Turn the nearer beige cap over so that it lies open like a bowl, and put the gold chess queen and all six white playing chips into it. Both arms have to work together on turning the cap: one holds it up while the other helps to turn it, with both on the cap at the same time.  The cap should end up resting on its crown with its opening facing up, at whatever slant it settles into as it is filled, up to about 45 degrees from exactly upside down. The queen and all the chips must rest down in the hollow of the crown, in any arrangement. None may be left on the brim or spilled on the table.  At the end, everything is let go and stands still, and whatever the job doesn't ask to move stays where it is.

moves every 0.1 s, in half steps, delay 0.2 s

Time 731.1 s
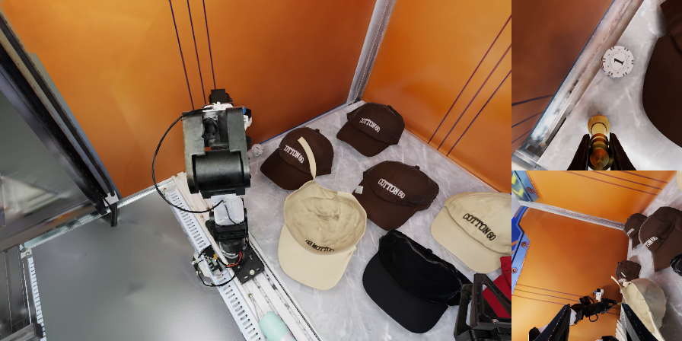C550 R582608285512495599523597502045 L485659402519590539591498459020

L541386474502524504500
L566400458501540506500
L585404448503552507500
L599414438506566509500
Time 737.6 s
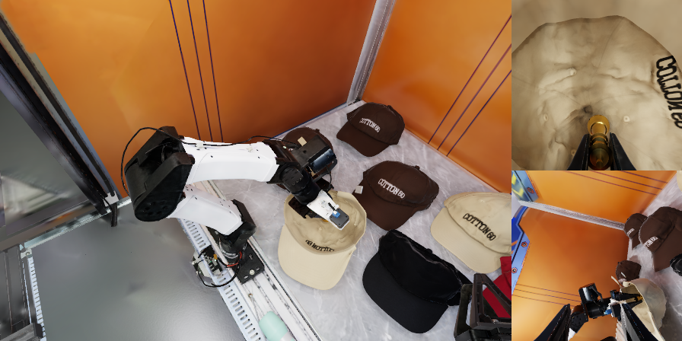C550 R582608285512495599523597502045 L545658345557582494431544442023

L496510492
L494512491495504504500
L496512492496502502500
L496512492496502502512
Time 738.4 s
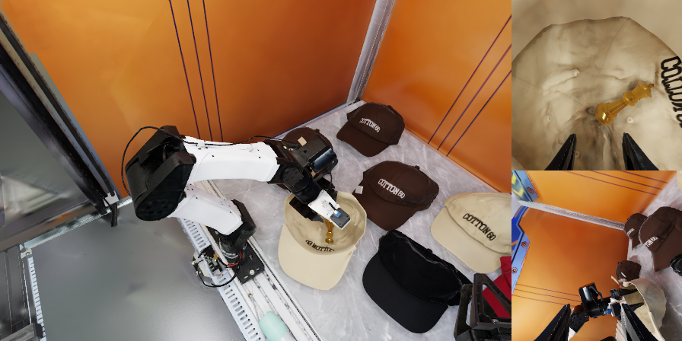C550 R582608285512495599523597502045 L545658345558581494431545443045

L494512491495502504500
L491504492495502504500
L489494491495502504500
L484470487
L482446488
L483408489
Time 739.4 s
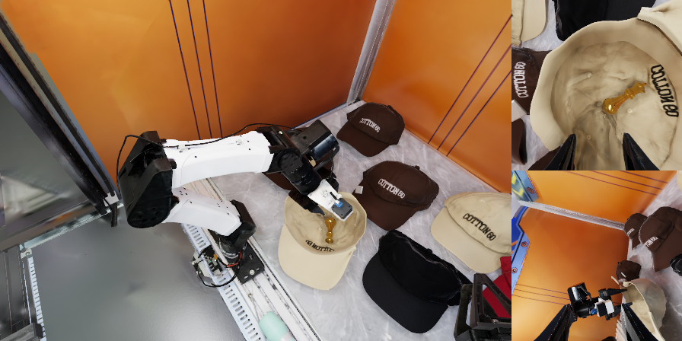C550 R582608285512495599523597502045 L544642344559580494432546443045

L468426512488480511500
L473448537482464512500
L478464555480452513500
L479486579474438514500
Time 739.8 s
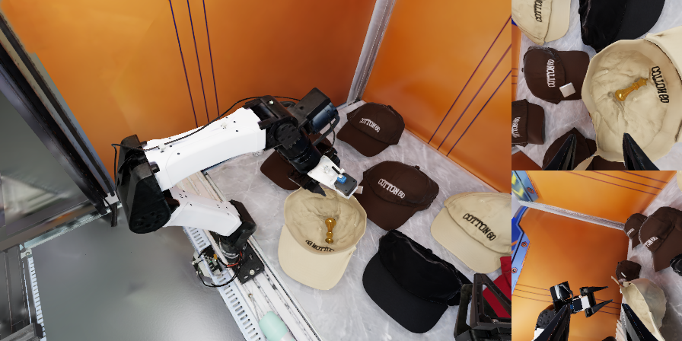C550 R582608285512495599523597502045 L541627347560580498437545437045

L477498593472428513500
L469502609475418510507
L462502619476412508507
L449498627476406503511
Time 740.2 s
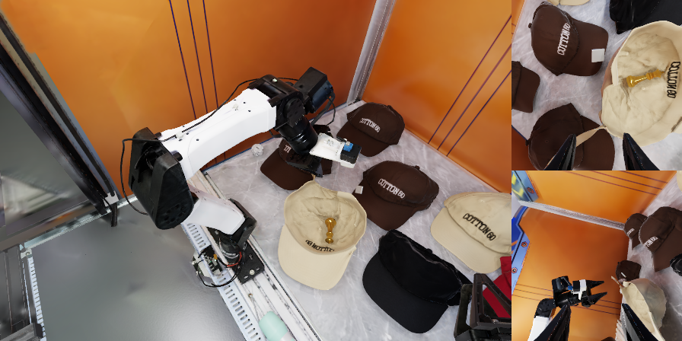C550 R582608285512495599523597502045 L538628362552585506461530413048

L442500634477402502508
L429504633478400500500
L421504630479400498500
L411504621482402498500
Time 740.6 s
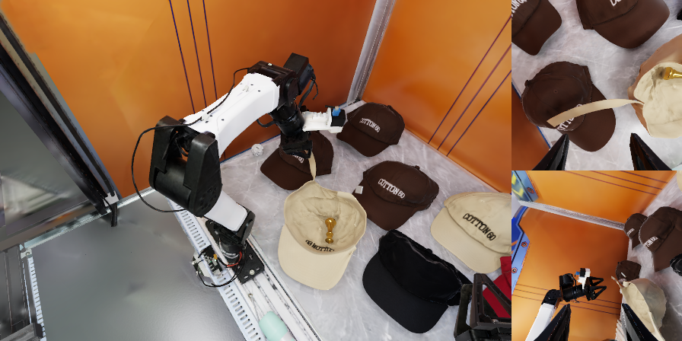C550 R582608285512495599523597502045 L528630382543588518508516402059

L405504615483404496500
L404514602486412496500
L405520596488418497500
L415536585491430496500
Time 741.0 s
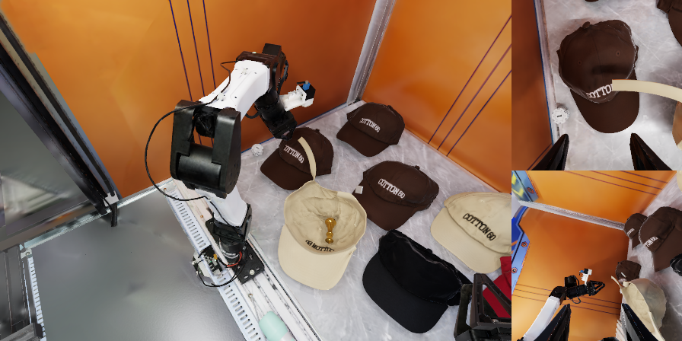C550 R582608285512495599523597502045 L514633400532591527555505416059

L423546581492438497500
L441556567497454498500
L457568553498466499500
L477576535500480500500
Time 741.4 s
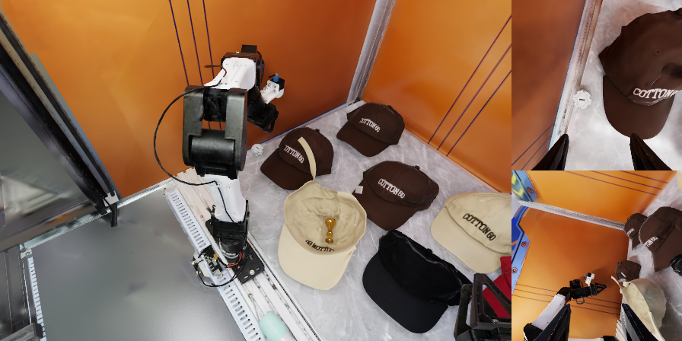C550 R582608285512495599523597502045 L502640410525592530577499436059

L487578527502488501500
L493568524503492502500
L495560523505494503500
L494544520505496503500
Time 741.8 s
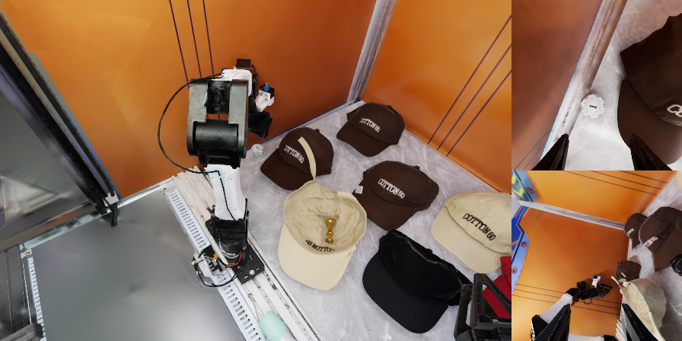C550 R582608285512495599523597502045 L499652414523593529583497444059

L495534516505496503500
L495520511
L494512508
L492508504
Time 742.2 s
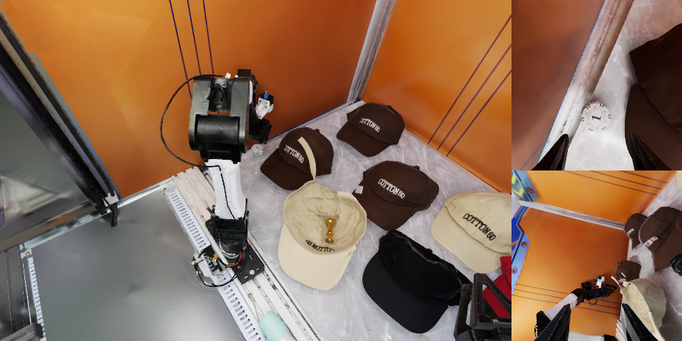C550 R582608285512495599523597502045 L499659416523592532584498445059

L492508502
L494510498
L494510498
L494510498
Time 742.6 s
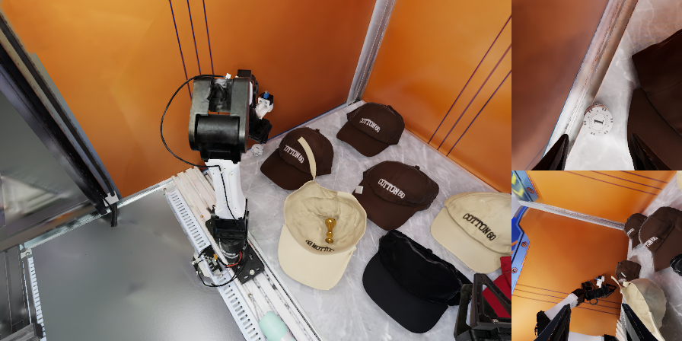C550 R582608285512495599523597502045 L499659417522592533584499446059

L492510497
L493510496
L493510496
L495510497
L493510496
L492510497
L492510497
L493510496
L495510497
L492510497
L492510497
L492510497
L495510497
L495510497
L495510497
L495510497
L495510497
L495510497
L495522497
L498534499
L500538500
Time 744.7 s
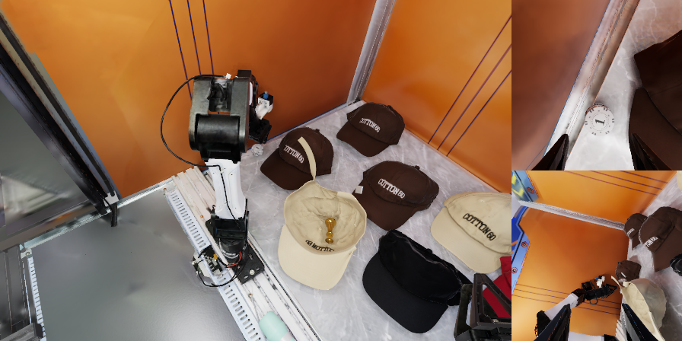C550 R582608285512495599523597502045 L499660417522592533584499446059

L501534503
L500530507
L502528508
L502528508
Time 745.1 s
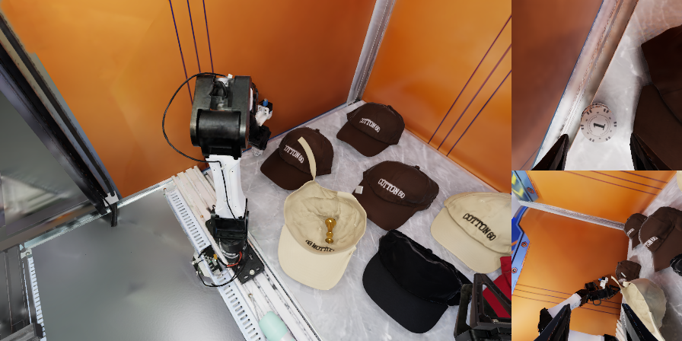C550 R582608285512495599523597502045 L499666416521593531584499446059

L500526507
L500520507
L500512507
L500510507
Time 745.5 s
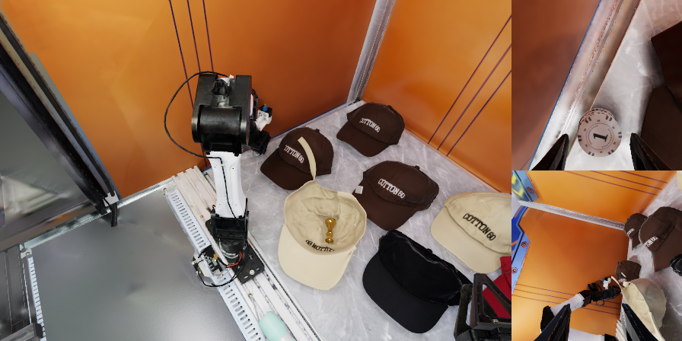C550 R582608285512495599523597502045 L499671416521593531585499447059

L500512507
L499516504
L499518502
L499512502
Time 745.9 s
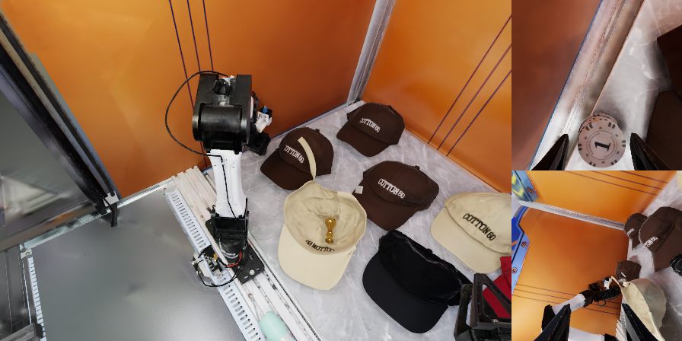C550 R582608285512495599523597502045 L499672417521592532585499447059

L499506502
hold
hold
hold
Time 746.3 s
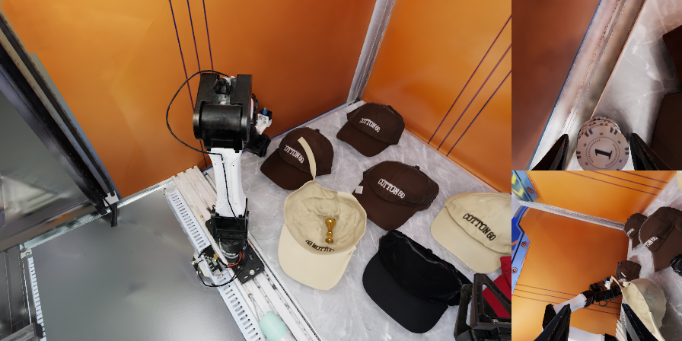C550 R582608285512495599523597502045 L499674417521592533585500447059

hold
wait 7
L499502497500500500488
L499502497500500500488
L501502498500500500492
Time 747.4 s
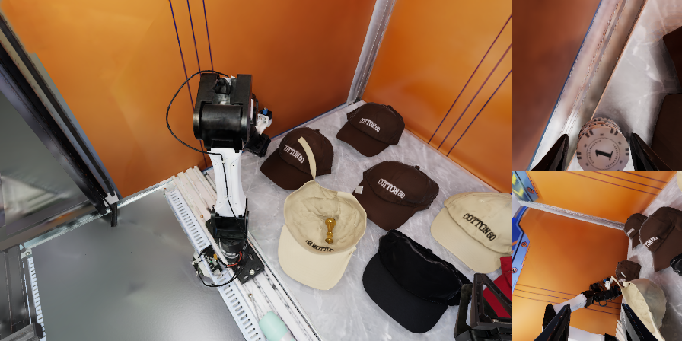C550 R582608285512495599523597502045 L499674417522592533585499447055

hold
L497502498
L497502498
L497502498499500502487
L497502498499500502487
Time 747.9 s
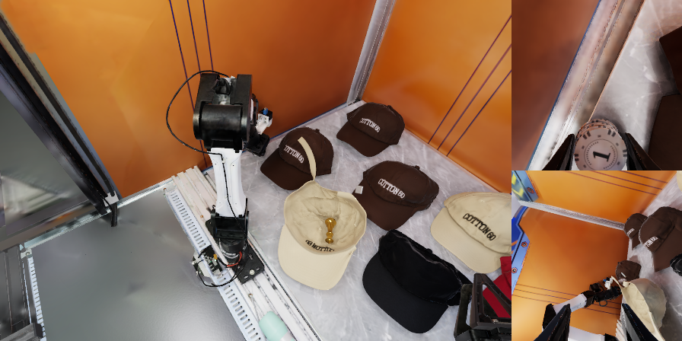C550 R582608285512495599523597502045 L499674417522592533584499446047

L497502498498500503493
L499502494496500502495
L499502494496500502495
L499502494497500501495
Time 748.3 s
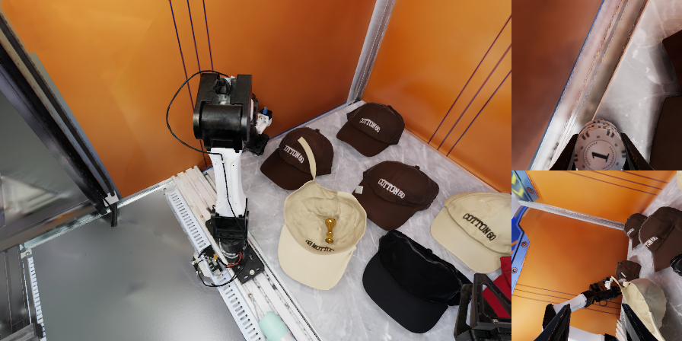C550 R582608285512495599523597502045 L499674417522592534585500447039

L499502494497500501505
L499502494
L499502494
L499502494
L499502494
L499502494
L499496494
L499490494
L499474497
L500456500
L499422502
L501390506
L505352511508502498500
L509328508514504497500
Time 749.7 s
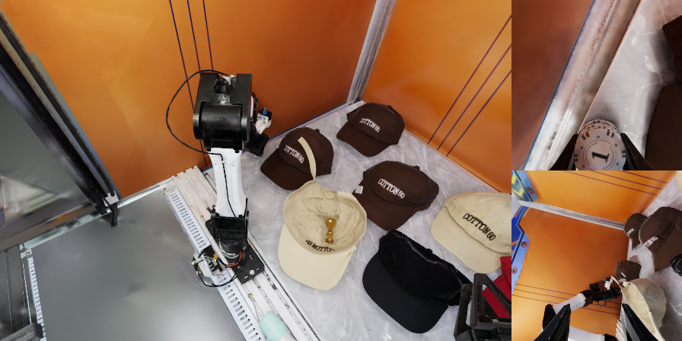C550 R582608285512495599523597502045 L498671414520594527585497447039

L524332485512510496500
L542344458509516497500
L566362429507526497500
L582372413507532497500
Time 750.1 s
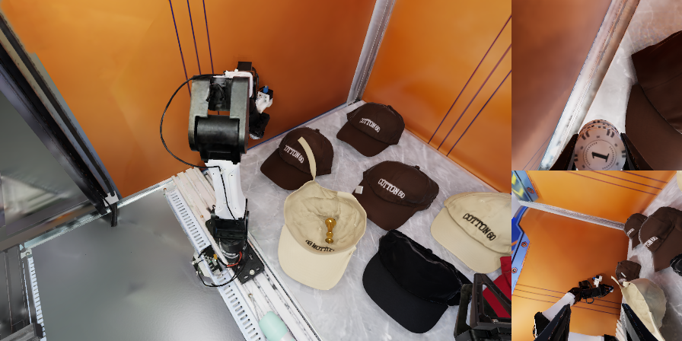C550 R582608285512495599523597502045 L500649415520593530584500445039

L591392399508540496500
L592406393509544494500
L592430386509548494500
L593442384512550493500
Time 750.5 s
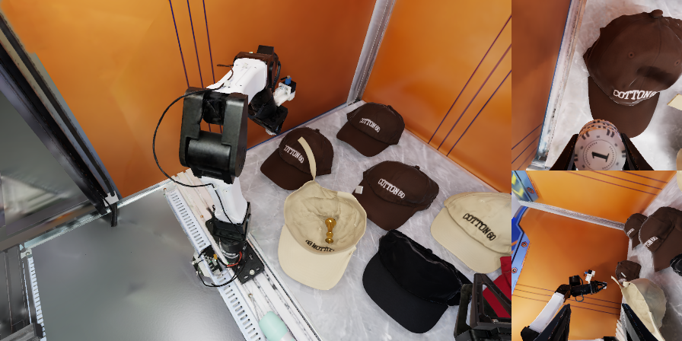C550 R582608285512495599523597502045 L514636400526593525570500429039

L585454379513552492500
L573468371511552491500
L556476369509550489500
L546476372508550488500
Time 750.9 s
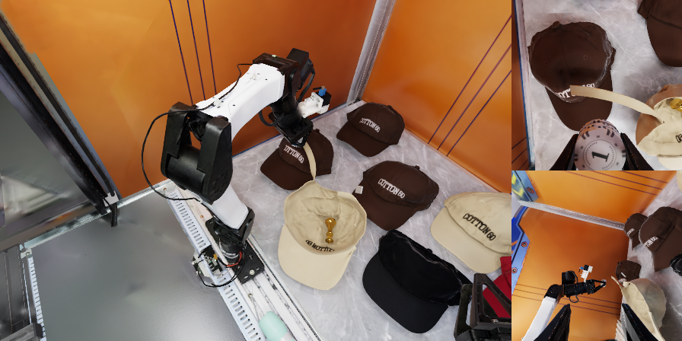C550 R582608285512495599523597502045 L527631383532593519549501413039

L533478381508548488500
L525482390506546487500
L514496399506540487500
L506508408504536486500
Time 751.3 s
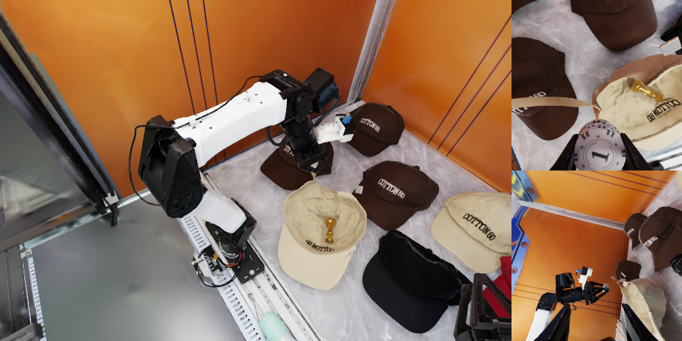C550 R582608285512495599523597502045 L534631361538592510520502402039

L501522426504528486500
L501528443505522484500
L508532467505512482500
L512532482505506482500
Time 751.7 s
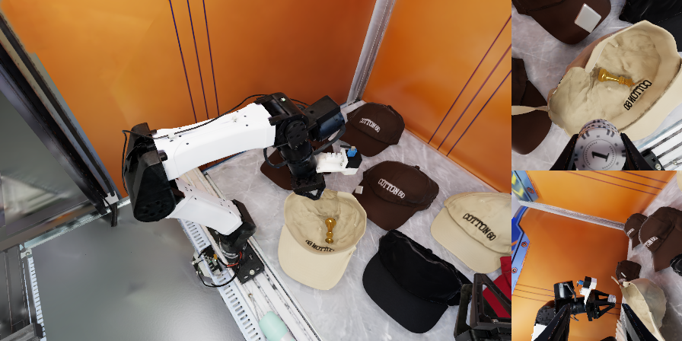C550 R582608285512495599523597502045 L532638344538593500498501400039

L516526494506502480500
L520522499506500480500
L523508501506500480500
L525498502504500479500
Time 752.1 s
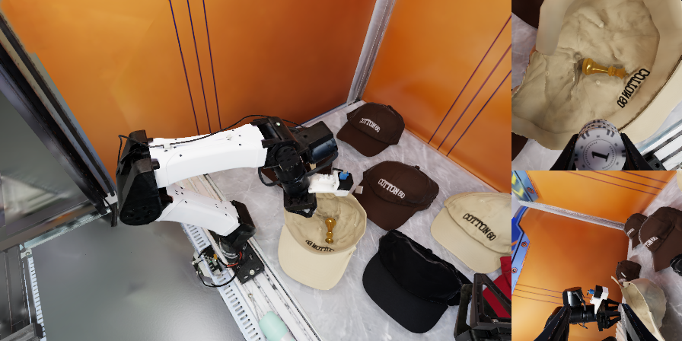C550 R582608285512495599523597502045 L530648341537593499495501400039

L527484503504500479500
L527478503504500479500
L526474505503500481500
L524474504505500482500
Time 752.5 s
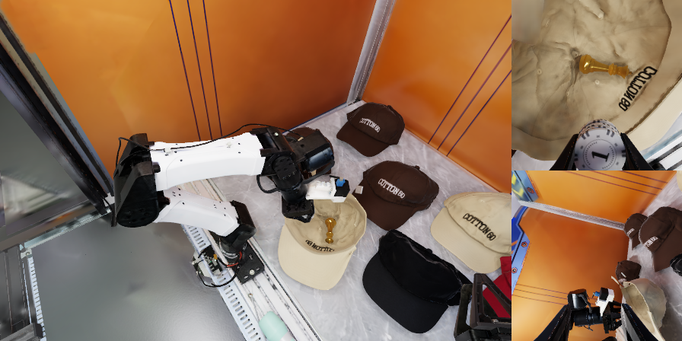C550 R582608285512495599523597502045 L530651341538593500495502400039

L522476503504500483500
L521476502504500483500
L521476502504502483500
L521476502504502483500
